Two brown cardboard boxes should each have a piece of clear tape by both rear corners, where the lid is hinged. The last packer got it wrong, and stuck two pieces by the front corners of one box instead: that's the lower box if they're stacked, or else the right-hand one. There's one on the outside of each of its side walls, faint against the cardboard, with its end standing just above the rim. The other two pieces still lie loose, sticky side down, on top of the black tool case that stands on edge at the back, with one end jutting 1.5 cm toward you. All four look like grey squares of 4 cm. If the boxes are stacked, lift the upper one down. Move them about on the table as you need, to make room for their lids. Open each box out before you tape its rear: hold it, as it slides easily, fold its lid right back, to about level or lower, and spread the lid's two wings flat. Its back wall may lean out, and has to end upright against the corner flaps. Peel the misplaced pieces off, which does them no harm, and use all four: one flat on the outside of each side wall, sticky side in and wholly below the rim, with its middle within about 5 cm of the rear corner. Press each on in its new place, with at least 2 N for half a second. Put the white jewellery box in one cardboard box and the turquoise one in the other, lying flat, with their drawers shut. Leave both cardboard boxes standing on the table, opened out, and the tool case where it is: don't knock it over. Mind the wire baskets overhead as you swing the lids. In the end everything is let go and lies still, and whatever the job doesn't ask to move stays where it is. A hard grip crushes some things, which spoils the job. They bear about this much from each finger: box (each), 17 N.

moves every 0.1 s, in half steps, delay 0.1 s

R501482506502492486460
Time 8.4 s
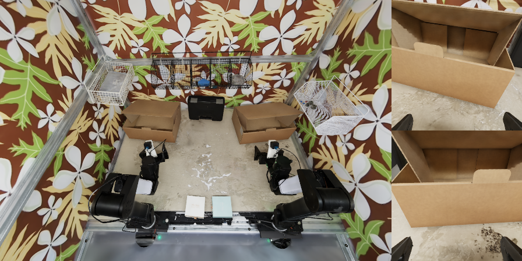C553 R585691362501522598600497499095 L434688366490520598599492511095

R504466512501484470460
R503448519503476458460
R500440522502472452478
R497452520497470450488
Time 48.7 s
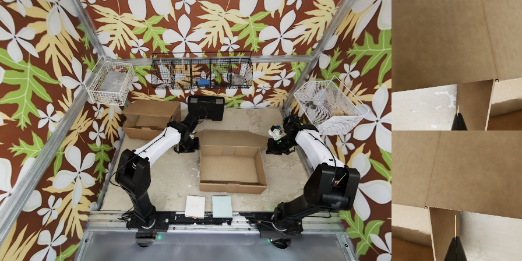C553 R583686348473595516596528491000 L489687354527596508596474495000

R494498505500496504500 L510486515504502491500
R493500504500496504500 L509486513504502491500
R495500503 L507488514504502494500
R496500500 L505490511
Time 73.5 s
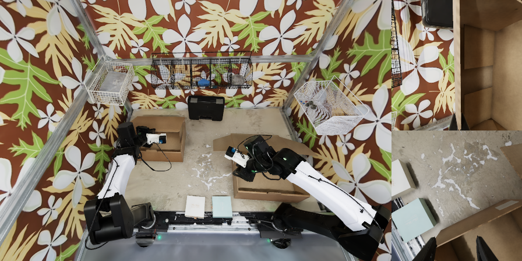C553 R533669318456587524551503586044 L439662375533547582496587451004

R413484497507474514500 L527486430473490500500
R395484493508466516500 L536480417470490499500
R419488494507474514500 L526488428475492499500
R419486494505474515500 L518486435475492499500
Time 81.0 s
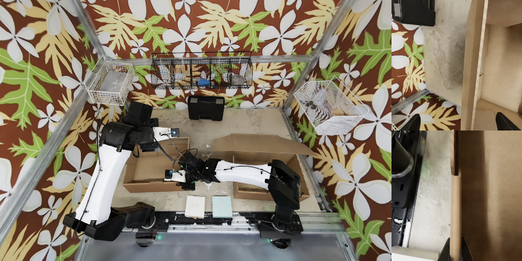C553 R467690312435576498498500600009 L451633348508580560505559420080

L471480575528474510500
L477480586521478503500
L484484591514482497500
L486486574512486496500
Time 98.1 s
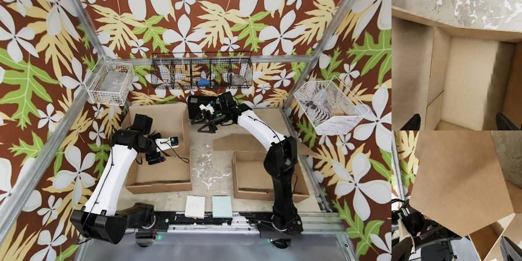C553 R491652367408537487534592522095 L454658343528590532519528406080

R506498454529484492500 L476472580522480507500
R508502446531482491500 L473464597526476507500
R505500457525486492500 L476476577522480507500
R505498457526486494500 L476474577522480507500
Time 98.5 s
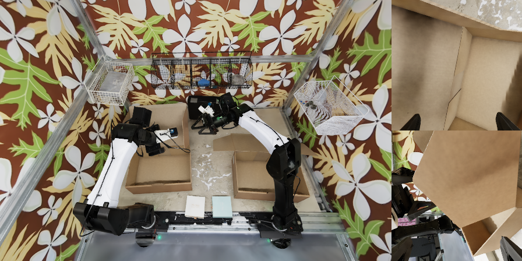C553 R491652361410541486534587535095 L452653353524588542524536410080

R507500456529484492500 L473470583524478508500
R508504449531482491500 L470460600529476508500
R506502459525486492500 L474472581523480506500
R503502458525486492500 L474470581523480506500
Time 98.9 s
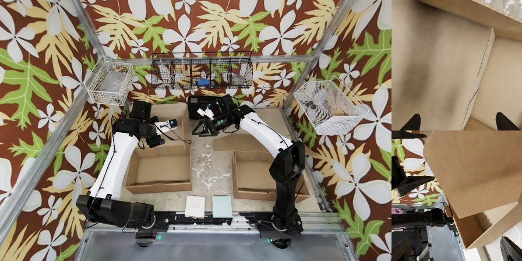C553 R492651355412546485534581548095 L450649363519584551529545416080

R505506457527484491500 L474466585525478505500
R504508451531482491500 L470456600528476506500
R503506462523486493500 L474468581523478506500
R503504462525486492460 L472468582525478505500
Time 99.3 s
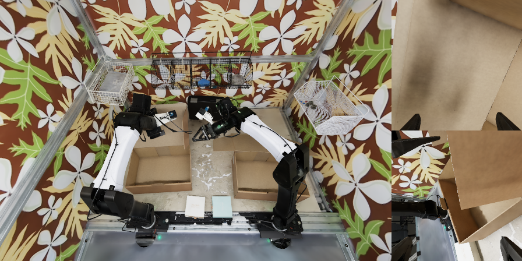C553 R492652349415551484532573560095 L449644374514579560533553422080

R502508461528486493460 L471464584525478505500
R502514452530482489470 L469454601530476505500
R501508463523486493489 L472464582525478505500
R498504470526486494494 L471466580525478505500
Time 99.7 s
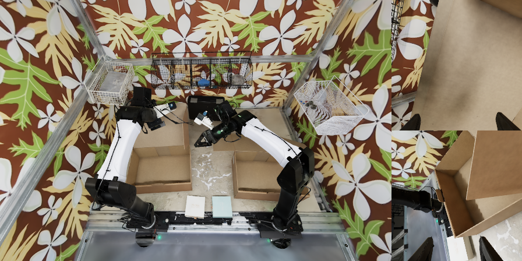C553 R492653343418555484530565570046 L447640384509573567536561429080

R501512466528486493500 L469462583527476504500
R499516458531484491500 L469452601532474506500
R497508468526486494500 L471464580527478504500
R493508465533484494500 L475476553518482504500
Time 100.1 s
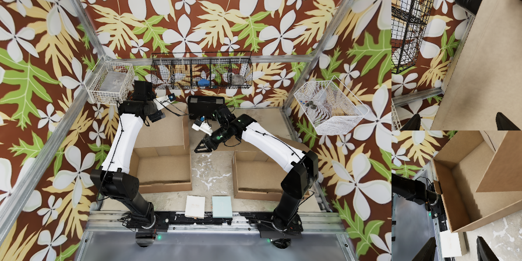C553 R492655338421559484527557578045 L446636393504568574539567436080

R491516460538480492500 L477484530513486503500
R488524446546476488500 L479484524512488501500
R485520440550472488500 L482490523509488500500
R488520446553474489500 L482492523509490500500
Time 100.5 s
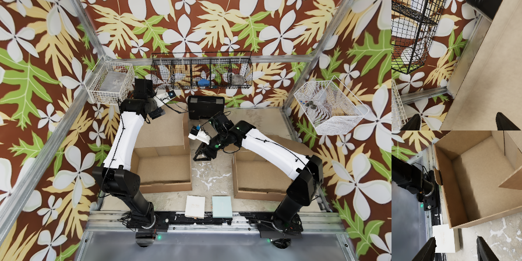C553 R490658329426565486520543588045 L445634395502565576540569440080

R489522452554474491500 L485494519507490501500
R488524454554476491500 L489498514504494500500
R486524455553476489500 L495498507
R475534464549480491500
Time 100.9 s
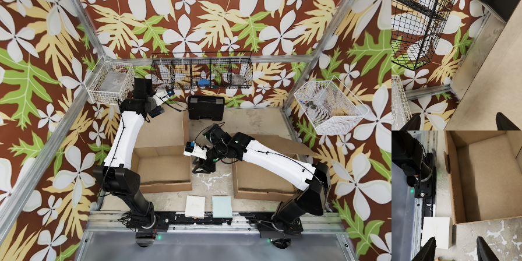C553 R488662318431572490507520598045 L443634398498563578542571444080

R467542474541484492500
R473536491529490496500
R471534508520496499500
R467532515513500500500
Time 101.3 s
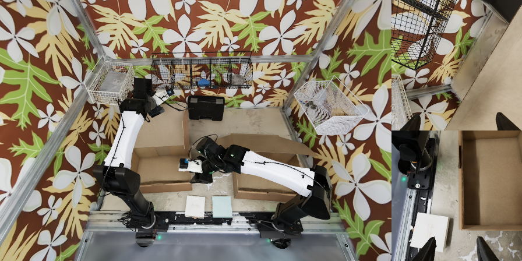C553 R484667311435576496498503600045 L443634398498563578543571444080

R465540511508500498500
R467546506
R473544505
R478536505
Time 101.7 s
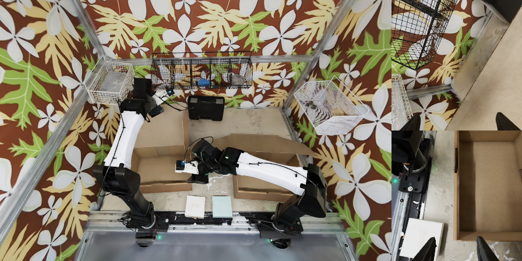C553 R480670312434576499497499600045 L443633398498562578543571444080

R479532502
R480530501
R480532501
R482534500
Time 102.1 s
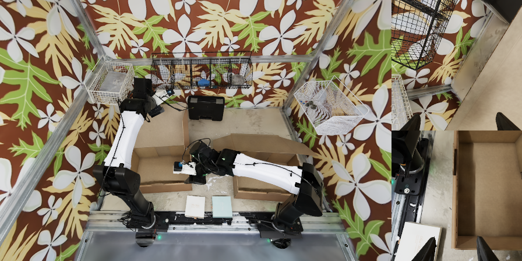C553 R478672313434575499497498600045 L443633398498562578543571444080

R485530501
R489526501
R494522501
R494522501
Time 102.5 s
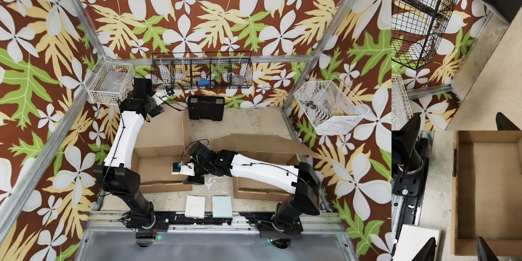C553 R476674313434575499496498600045 L443633398498562578543571444080

R496522500
R496522500
R497520499
R497512499
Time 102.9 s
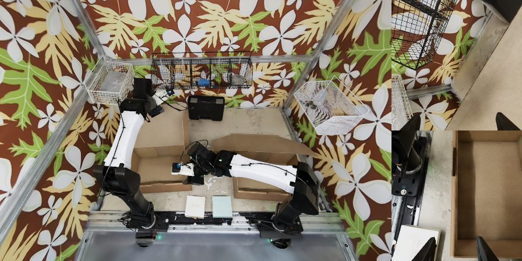C553 R476676313435576499497498600045 L443634398498562578543571444080

R498504501
hold
hold
R485522497500500500495
R470544495498502501495
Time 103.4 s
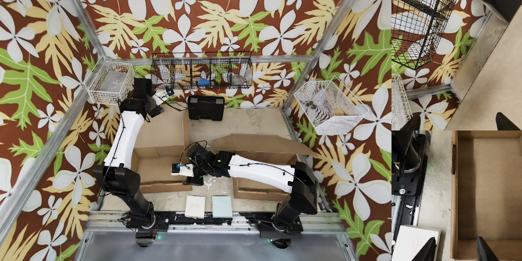C553 R476677313435576500498498600044 L443634398498563578543571444080

R460558496
R456558498
R453546504
R452538507
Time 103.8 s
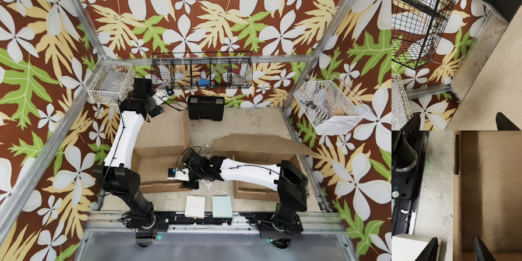C553 R470687311437578498498500600041 L443634398498563578543571444080

R465520507503502505467
R477500507503500505467
R486482507504500507484
R488480506503500505500
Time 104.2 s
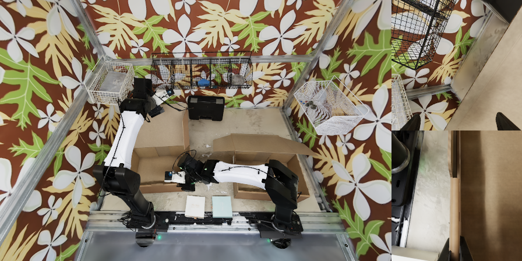C553 R467693311437578499498500600009 L443634398498563578543571444080

R488480506503500505500
R489480505501500506500
R491482505 L494530505497490490500
R491486505 L487558514494480480500
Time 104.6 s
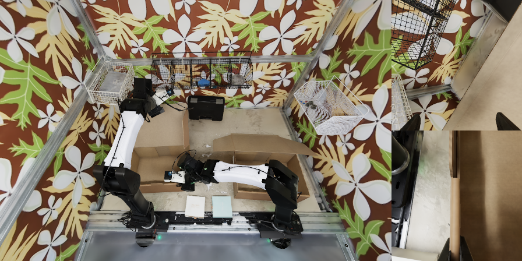C553 R466692312437578499499500600009 L443634398498563578543571444080

R493486504 L487564514494480479500
R493490504 L484574517493476472500
R496492502 L487574522497472468500
R496494502 L490562521498476470500
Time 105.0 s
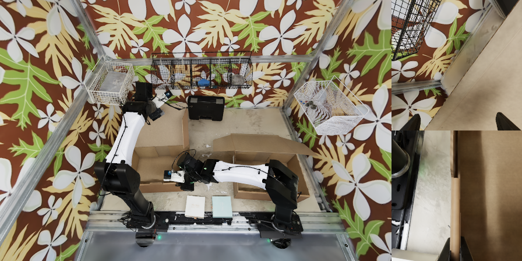C553 R466691312436577499499500600009 L440643399496567574554564445080

R496496502 L491572522497474468500
R498496501 L490574525498472465500
R498496501 L492564520498476470500
R498496501 L490572521496474466500
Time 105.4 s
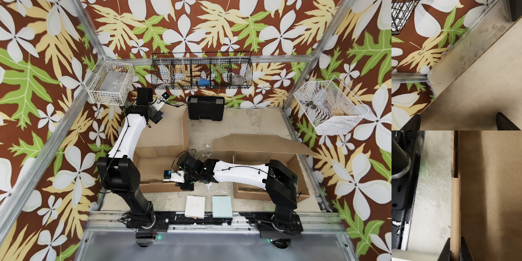C553 R466691312436577499499500600009 L437655402495570571570553452080

L490576521495472464500
L492566515496476471500
L495578507491474469460
L499582498490470467460
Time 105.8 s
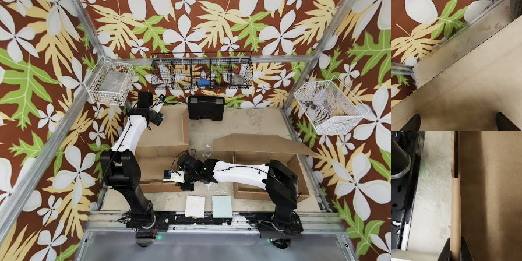C553 R465691312436577499499500600009 L435665404495573568582542460060

L503590485486464464479
L505596475481460463500
L510594466479458464500
L512592462477458464500
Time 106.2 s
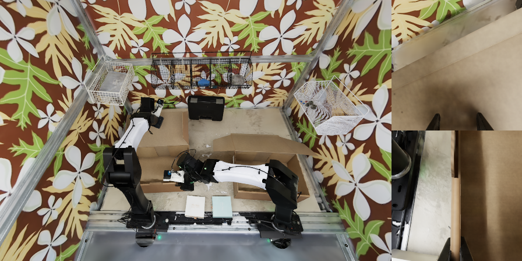C553 R465691312436577499498500600009 L434677401496580560593525473040

L520594456474458466460
L527596452472458467460
L536596443468460472484
L547594433464462473500
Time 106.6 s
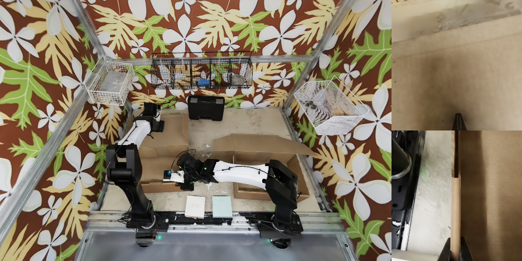C553 R465691312436577499498500600009 L435689396496586551599509492000

L540568421468474481500
L528544409471482488500
L515522398474490493500
L513496397479494495500
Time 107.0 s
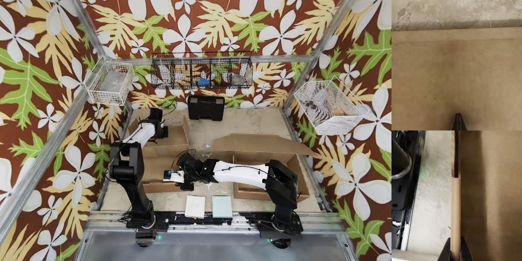C553 R465691312436577499498500600009 L440697388498592539600502501000

L513478399485496497500
L513484393481498498500
L511496416484500499500
L508508436484500499500
